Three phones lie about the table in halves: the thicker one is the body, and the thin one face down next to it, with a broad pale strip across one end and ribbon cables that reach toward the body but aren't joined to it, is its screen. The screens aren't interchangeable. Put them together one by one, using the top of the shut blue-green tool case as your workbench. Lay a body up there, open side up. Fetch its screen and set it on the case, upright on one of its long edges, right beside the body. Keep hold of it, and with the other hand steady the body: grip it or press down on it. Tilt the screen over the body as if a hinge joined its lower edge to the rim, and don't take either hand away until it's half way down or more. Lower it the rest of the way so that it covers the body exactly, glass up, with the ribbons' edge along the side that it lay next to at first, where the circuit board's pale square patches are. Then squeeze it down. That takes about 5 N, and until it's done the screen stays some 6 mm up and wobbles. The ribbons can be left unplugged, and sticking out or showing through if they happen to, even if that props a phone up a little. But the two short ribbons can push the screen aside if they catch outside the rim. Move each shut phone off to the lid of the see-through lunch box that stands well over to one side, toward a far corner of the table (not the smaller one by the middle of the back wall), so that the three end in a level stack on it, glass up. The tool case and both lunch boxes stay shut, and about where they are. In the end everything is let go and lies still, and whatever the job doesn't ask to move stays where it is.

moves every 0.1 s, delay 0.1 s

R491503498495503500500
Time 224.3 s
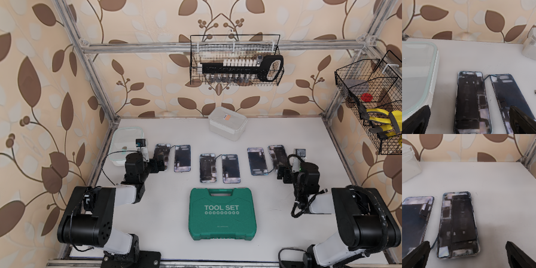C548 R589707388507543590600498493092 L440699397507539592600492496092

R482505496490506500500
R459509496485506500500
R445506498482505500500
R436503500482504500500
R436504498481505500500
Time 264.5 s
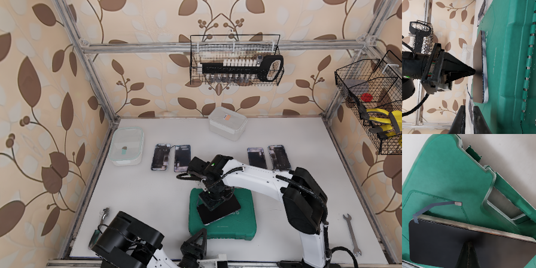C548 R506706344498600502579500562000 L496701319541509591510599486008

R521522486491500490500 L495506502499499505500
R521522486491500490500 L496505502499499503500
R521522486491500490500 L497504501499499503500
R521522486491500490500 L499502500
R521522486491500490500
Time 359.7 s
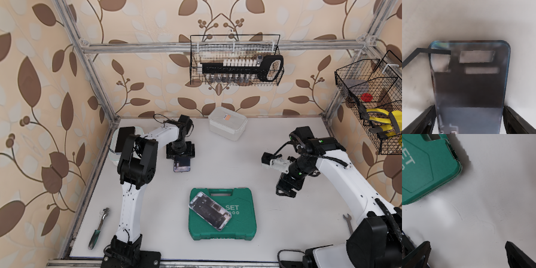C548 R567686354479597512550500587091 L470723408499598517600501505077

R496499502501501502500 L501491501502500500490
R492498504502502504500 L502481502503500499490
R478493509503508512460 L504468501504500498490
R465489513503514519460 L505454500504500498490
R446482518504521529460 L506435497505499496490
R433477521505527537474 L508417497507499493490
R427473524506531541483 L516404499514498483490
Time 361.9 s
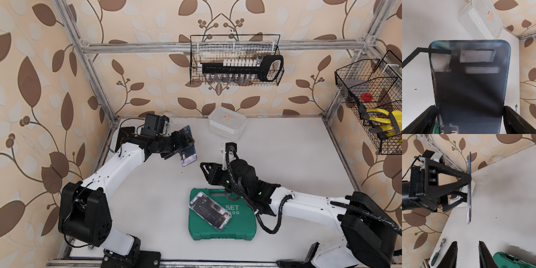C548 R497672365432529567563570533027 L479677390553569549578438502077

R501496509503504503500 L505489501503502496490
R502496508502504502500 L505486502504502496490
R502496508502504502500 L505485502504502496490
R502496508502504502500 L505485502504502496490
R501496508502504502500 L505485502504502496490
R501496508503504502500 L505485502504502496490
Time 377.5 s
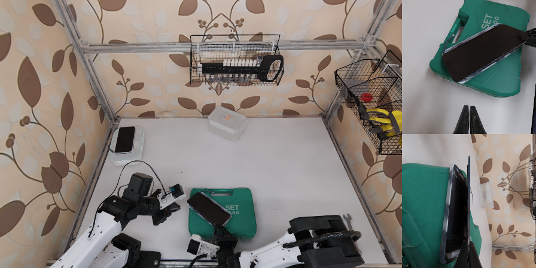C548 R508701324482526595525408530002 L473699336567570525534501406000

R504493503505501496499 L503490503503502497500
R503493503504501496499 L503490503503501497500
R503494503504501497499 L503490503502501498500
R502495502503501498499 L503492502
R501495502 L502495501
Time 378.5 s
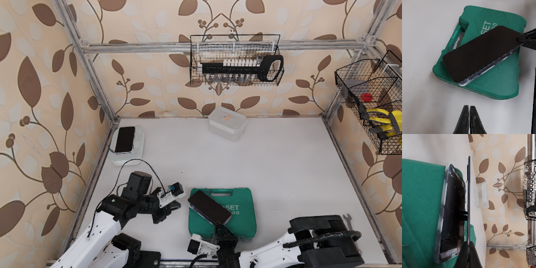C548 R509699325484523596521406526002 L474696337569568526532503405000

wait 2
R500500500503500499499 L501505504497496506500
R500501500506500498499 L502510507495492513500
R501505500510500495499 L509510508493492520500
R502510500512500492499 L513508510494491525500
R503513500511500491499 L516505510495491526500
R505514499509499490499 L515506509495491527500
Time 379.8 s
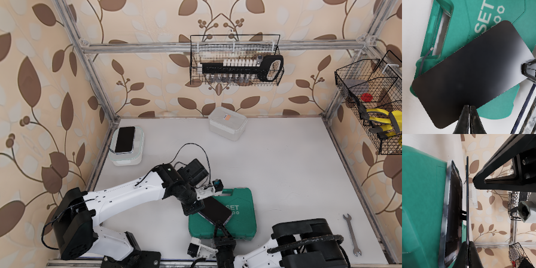C548 R509701326486509599512401511008 L493699338528596508531499405000

R500497488498494502500 L512500502495496526500
R501495481497491502500 L511503503497497521500
R503497476498489501500 L509507503498497517500
R506499478498489499500 L502514504499497511500
R506502482498491498500 L498518505500498506500
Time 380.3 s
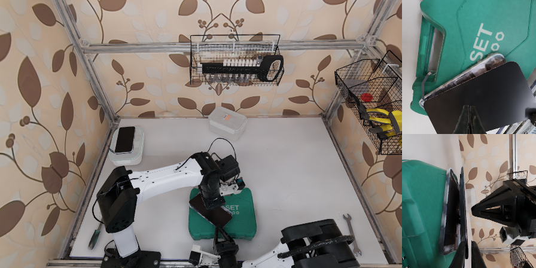C548 R509699320477508597514402511009 L505699340508600502532499405000

R506507491498494496500 L492522503501498505500
R505511496499497495500 L489525501501499505500
R506512499498498495500 L489522500500499506500
R504510499498498496500 L488519500500499507500
R504510499498498496500 L488517499500499507500
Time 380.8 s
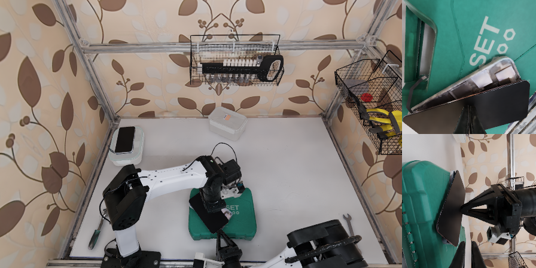C548 R510699317473507596512401511009 L504705339505600500532498405000

R503510499498498497500 L485517498499499508500
R504510499498498497500 L484517497499499509500
R504510499497498497500 L482518497498499510500
R502509499497498497500 L483516497499499509500
R500507498497499498500 L482518496498499510500
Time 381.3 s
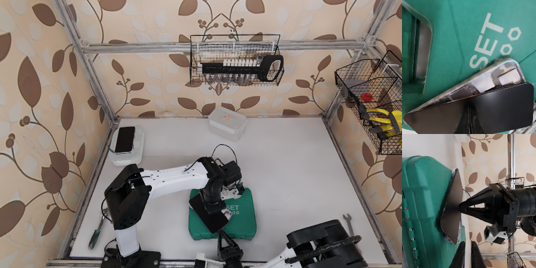C548 R511700317472507596510401510009 L504707339504600499532498405000

R500506499497499498500 L480520495498499511500
R499504499 L480520495498499511500
R498503499 L480520495498499511500
R498501499 L480520495498499511500
R498500500 L480520495498499511500
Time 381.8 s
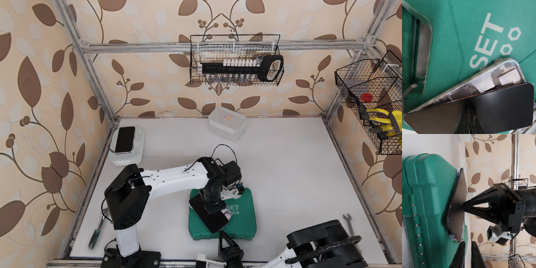C548 R511701317472510595508401513009 L504707339504600499532498405000

R498499500 L480520495498499511500
L480520495498499511500
L480520495498499511500
L480520495498499511500
L480520495497499511500
R506498498497498497500 L490507497499500505500
R514496495494496493500 L500492499500500498500
R521486490487494494492 L501486499501500497500
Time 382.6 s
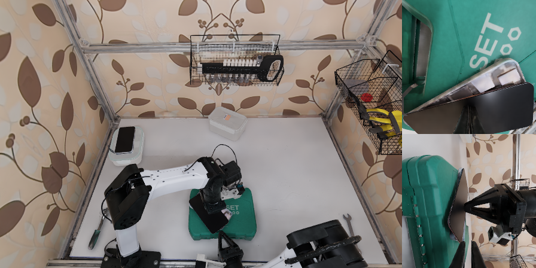C548 R511702316471512595506401515009 L504707339504600499532498405000

R528477487482493496492 L503480500501500496500
R533479489474501500500 L500479500502500498500
R536486491469508501500 L495480500502500501500
R534496491463515501500 L490477498501501502500
R536503490459518502500 L488473498500503502500
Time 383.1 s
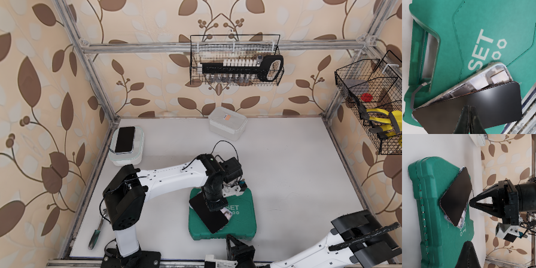C548 R517693311467536587509409541000 L506702340508600500532497405000

R536502488456519503500 L489469498501511500540
R534501488455520504500 L489469498501518498540
R532499487455519505500 L486478497501530498540
R530499485456518505500 L484487496501540498540
R527499484459516504500 L483492495501546498540
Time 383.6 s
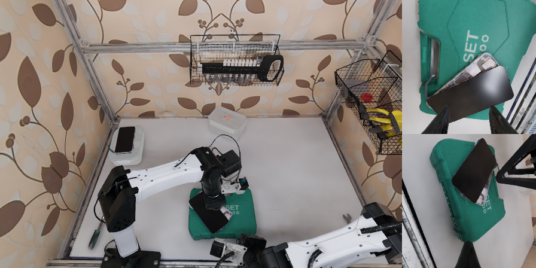C548 R525691308478574563529443577000 L505694340512599499513497401054

R524497484461514504500 L483493494501550497527
R521497485465512504500 L483494494501551497510
R519497486468510504500 L483495494501551497500
R517497487473508504500 L485497494500550498500
R514498488477507504500 L485499494499548498500
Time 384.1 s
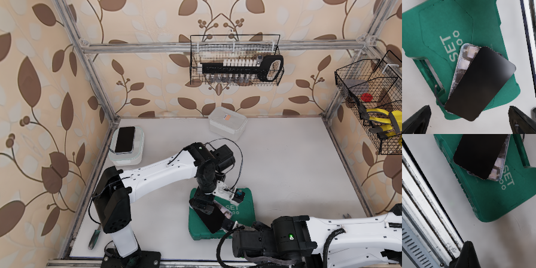C548 R533689306482594528550484585000 L503691340515599493452501412090

R511498490482505503500 L486499495499542499500
R509498492486504503500 L488499495499536499500
R506498494491502503500 L490501496499525500500
R504497497495500503500 L491503496499516502500
R503497497498499502500 L492504496499508503500
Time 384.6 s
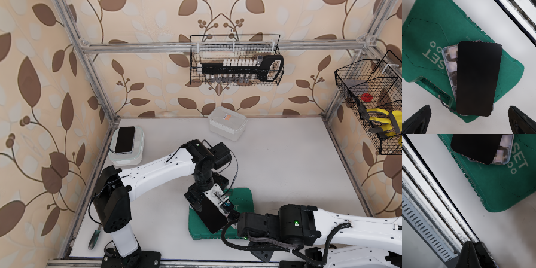C548 R535689305481597516557498582000 L501691340515598489423504436090

R504498498 L492504496498504504500
R503498498 L492504496498502504500
R503498498 L492503496498501504500
R503498498 L492503496498501504500
R503499498 L492504496498501504500
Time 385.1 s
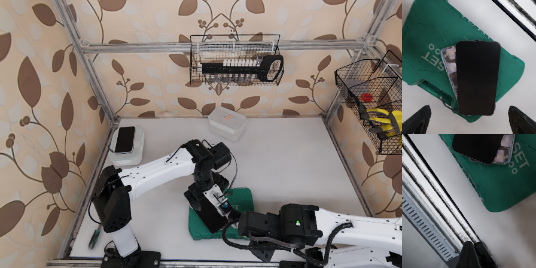C548 R535689304480597515557499582000 L501691340515598488420505440090

R503500499 L492503497498501504500
R502501499 L493503498498500503500
R502502500 L495503499
R502502500 L497502500
R501502501 L498502500
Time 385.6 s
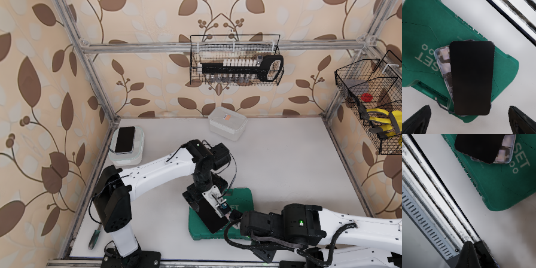C548 R536688304479597514556500583000 L499691339512598486419502441090

L499502500
L499502500
hold
hold
hold
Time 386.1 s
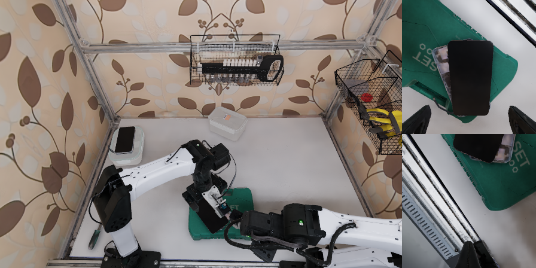C548 R536689304479597514556500583000 L499692339512598486419501441090

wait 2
L504506499502499499500
L508513497503499498500
L510522495503498498500
L511523496503498498500
L511517498503498498500
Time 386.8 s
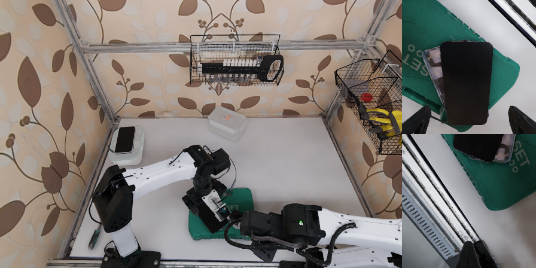C548 R536689304479597514556500583000 L498698337510598485420499440090

L510513498502499498500
L509512497502500499500
L507510496501501500500
L506510496
L506508497502501499500
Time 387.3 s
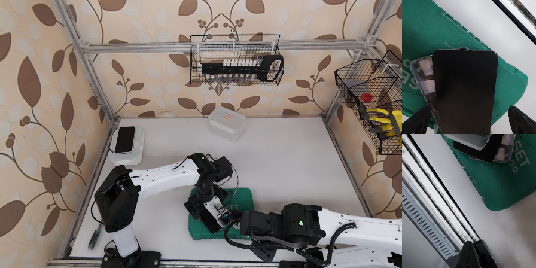C548 R536689304479597514556500583000 L499703335509598485420498439090

L505507497
L505507499502501499500
L505507500
L504507500
L505506501
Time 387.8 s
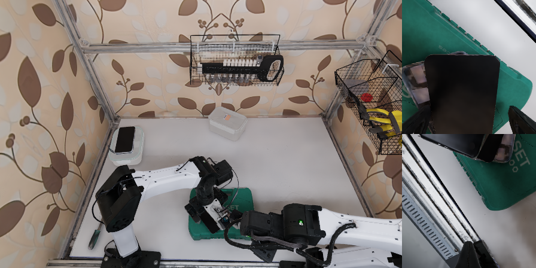C548 R536689304479597514556500583000 L499706334509598485420498440090

L505506502502501498500
L505506502502501498500
L504506501
L504506501
L504506501
L504506501
L504506500
L504506500
L504506501
L504496501502500496500
L505487501503500493500
L507487502502500493500
L512486504502500493500
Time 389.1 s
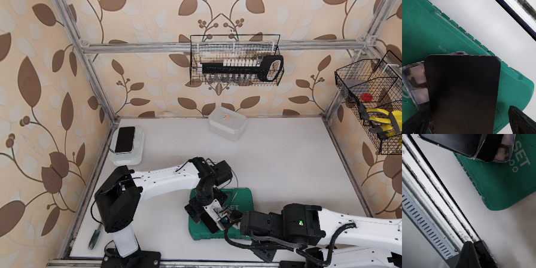C548 R536689304479597514556500583000 L500707334510598486420499440090

L514488505502500493500
L517488507502500493500
L516491506501500494500
L513493504501500495500
L510496502500500496500
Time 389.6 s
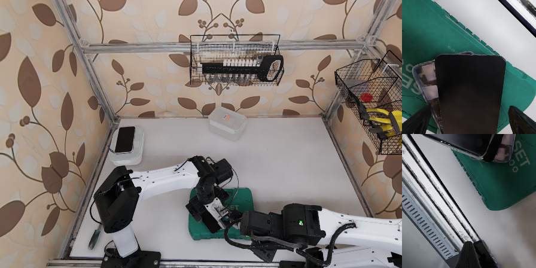C548 R536689304479597514556500583000 L501705335512598487420502440090

L508497501500500496500
L508499502500501497500
L507501502
L506504502
L505505502501500498500
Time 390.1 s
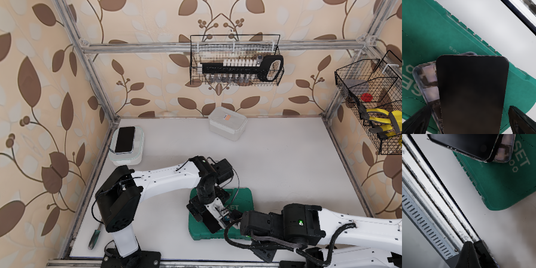C548 R536689304479597514556500583000 L502706336512598487420502440090

L505505501
L503504500
L502503500500501500500
L502501500
L502501500
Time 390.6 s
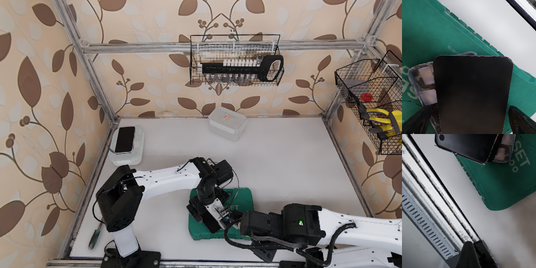C548 R536689304479597514556500583000 L502708336512598487420502440090

L502501500
L502501500
L502501500
L502501500
L502501500
L502501500
L502501500
L502501500500500500464
L502501500500500499464
L501501500500500500479
L499501499500500500479
L499501499500500500478
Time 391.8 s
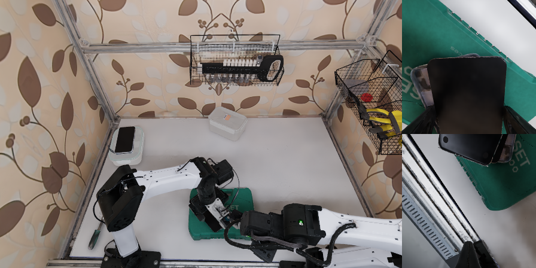C548 R536689304479597514556500583000 L502708336513598487420503440077

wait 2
L500497500
L501494500501500499490
L502488500
L503482500501500497490
L503480501501500497490
L504477502501500497490
L504481502501500497490
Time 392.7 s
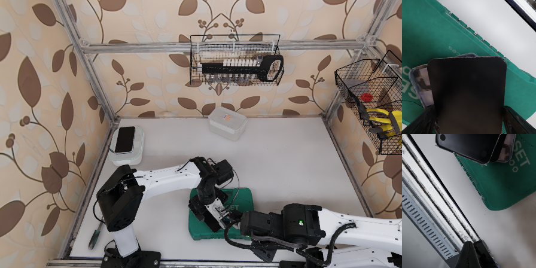C548 R536689304479597514556500583000 L502707336512598486420501440077

L504486501
L502492501501500498490
L502492500
L502492501
L502492501
L502492501
L502492501
L502492501
L502492501
L502492501
L502493501
L502493501
L503493501
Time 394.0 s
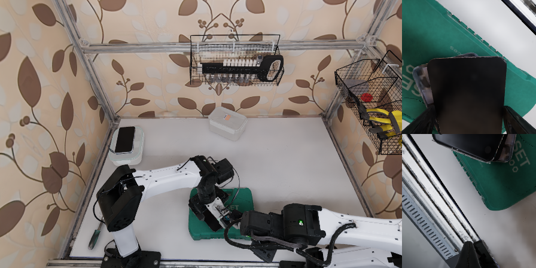C548 R536689304479597514556500583000 L502706336512598486420501440077

L503494501
L502495501
L501498500
hold
hold
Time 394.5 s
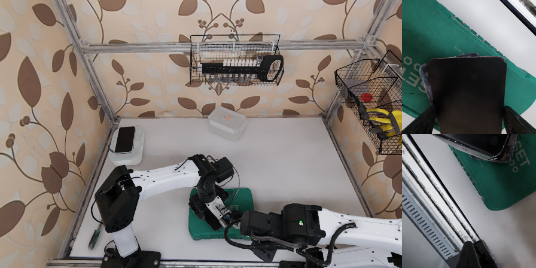C548 R536689304479597514556500583000 L502704336513598487420503440077

hold
hold
hold
hold
hold
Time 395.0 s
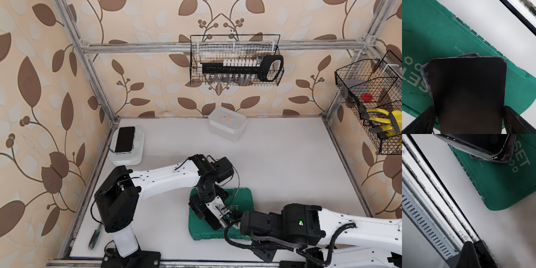C548 R536689304480597514556500583000 L502704336514598488420503440077

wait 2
L503500503501496499490
L505499506503492498490
L505499506503492498490
L505499508503489498490
L505500508503486499490
L504502508503485499490
L503504507503486500490
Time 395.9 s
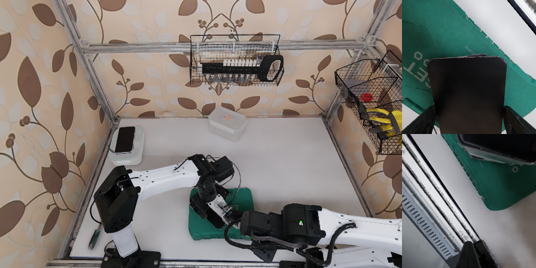C548 R536689304480597514556500583000 L504703337516598490427505432077

L501505504502491500490
L499506501501495501490
L497506500
L496505500500499502490
L496505500
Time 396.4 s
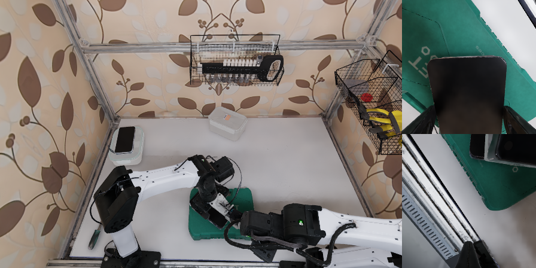C548 R536689304480597514556500583000 L504704338518598491433505426077

L497504500
L498504500
L498504500
L498504501
L498504501
L498503500
L498503500
L498502500
L498501500
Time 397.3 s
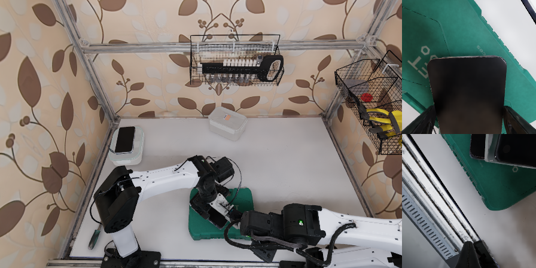C548 R536689304480597514556500583000 L505705338518598492433506426077

L498501499
L498501499
L498501499
L499501499
L499501499
hold
L499501499
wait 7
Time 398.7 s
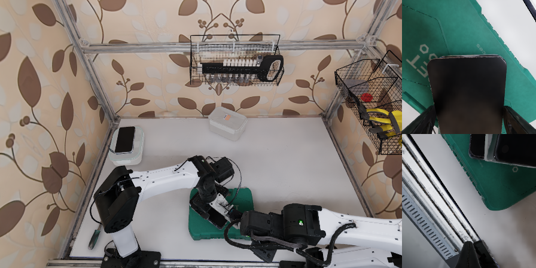C548 R536689304480597514556500583000 L504705338517598492434506425077

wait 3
L500501500
L500502500
L500503499
L499504498
L499504498
L499504499
hold
L502500502
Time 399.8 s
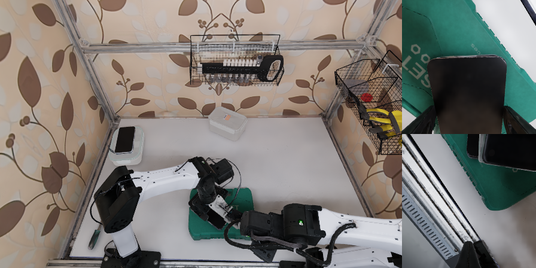C548 R536689304480597514556500583000 L503706337516598491433504426077

L502500502
L502500502
L502500502
L502500502
L502499502
L502499502
L502499501
hold
L501500500
L502500501501500499490
L500503500
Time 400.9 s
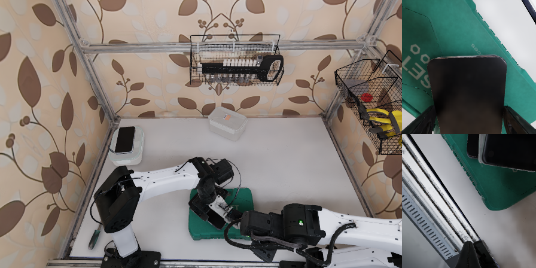C548 R536689304480597514556500583000 L503706337516598491433504426077

L498505500501500501490
L495507498500500502490
L493509497499500504490
L491512497499500505490
L489514496499500506490
